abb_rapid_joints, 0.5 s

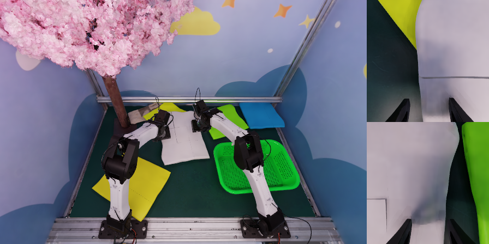R joints 28 139 124 -49 1 16, 511 -39 56, 38 18 -91, 21 -97 -10, 50. L joints -19 118 84 -32 -10 -31, 462 173 49, 46 3 -89, 21 -98 8, 52. Camera -120 54 879, 64 -1 -77, 0 -100 1
T_ROB_R: MoveAbsJ [28.0,138.6,124.3,-49.2,1.4,16.5], vmax, fine, tool0;
T_ROB_R: g_MoveTo 50.4;
T_ROB_L: MoveAbsJ [-18.9,117.5,84.4,-31.9,-9.9,-30.5], vmax, fine, tool0;
T_ROB_L: g_MoveTo 52.3;

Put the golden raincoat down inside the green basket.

T_ROB_R: MoveAbsJ [39.1,126.5,114.5,-53.4,6.6,35.9], vmax, fine, tool0;
T_ROB_R: g_MoveTo 51.5;
T_ROB_L: MoveAbsJ [-6.5,98.6,71.4,-38.1,2.1,-8.0], vmax, fine, tool0;
T_ROB_L: g_MoveTo 52.4;
